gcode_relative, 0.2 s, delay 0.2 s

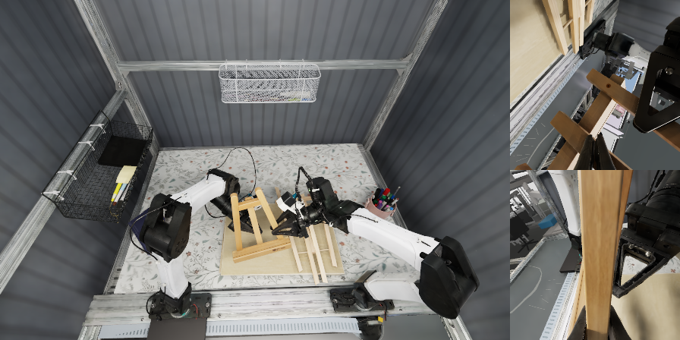R 167 -14 219, -24 93 -28, 94 14 -31, 14. L 179 40 184, -57 -75 -34, 6 -45 89, 0. Camera -130 55 876, 64 -1 -77, -3 -100 -1

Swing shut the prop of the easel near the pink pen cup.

T1 G91 G1 X0.0 Y0.0 Z0.0 A0.0 B0.0 C0.0 S0.0
T2 G91 G1 X0.9 Y0.0 Z0.4 A0.0 B-0.1 C0.1 S0.0
